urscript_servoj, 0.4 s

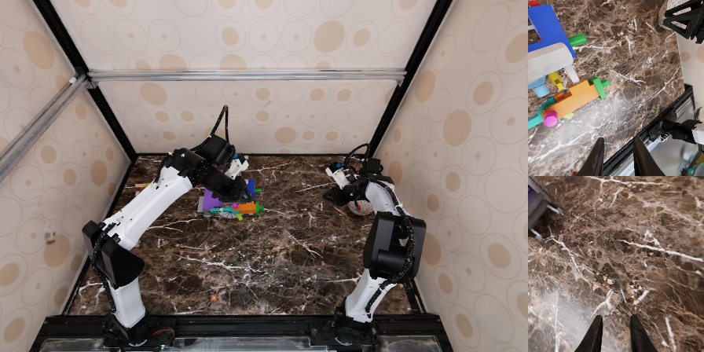R joints -14 105 79 -43 -37 -39, 423 -308 130, 42 52 -75, 58 -78 -21, 27. L joints -36 109 115 -70 24 -23, 320 -6 256, 9 -57 -82, -34 -79 51, 27. Camera -109 -58 888, 64 -1 -77, 0 -100 1
servoj([-0.2426, 1.8310, 1.3818, -0.7533, -0.6455, -0.6861]) # right
rq_move(183) # right
servoj([-0.6306, 1.9063, 2.0006, -1.2151, 0.4239, -0.3991]) # left
rq_move(184) # left

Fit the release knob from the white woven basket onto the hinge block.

servoj([-0.3490, 2.0204, 1.7424, -1.0640, -0.1486, -0.3365]) # right
rq_move(182) # right
